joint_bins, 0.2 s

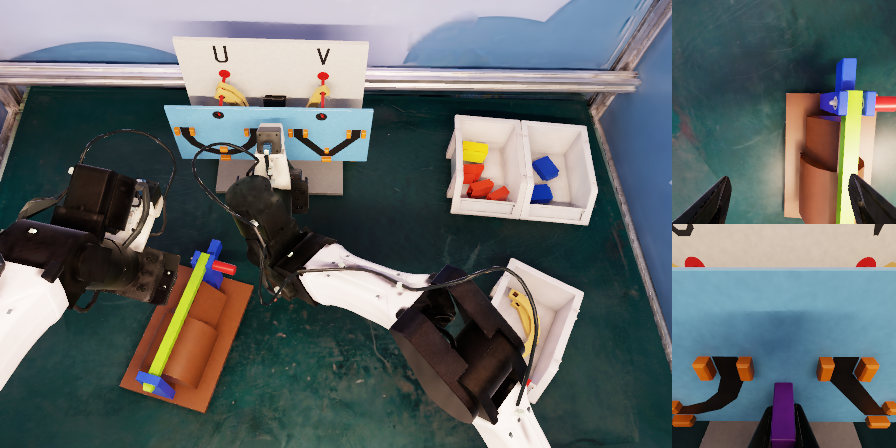R joints 47 132 94 22 46 12, 502 56 153, 98 -1 -21, -1 -100 0, 12. L joints -12 83 67 -53 -2 4, 314 238 144, 35 -3 -94, -26 -96 -6, 85. Camera -2 -3 859, 48 -4 -88, -2 -100 3

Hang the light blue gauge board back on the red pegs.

127 130 131 127 127 128 0 128 128 128 128 128 128 223
